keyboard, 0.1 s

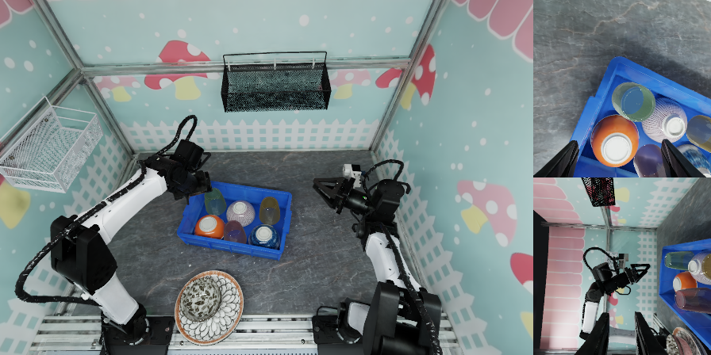R 141 579 446, -86 1 52, 3 100 4, 24. L -241 694 517, 1 90 44, 97 -11 21, 74. Camera 880, -1 77 63, 100 1 0

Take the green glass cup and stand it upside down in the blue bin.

L> a1 r1 s1 x1
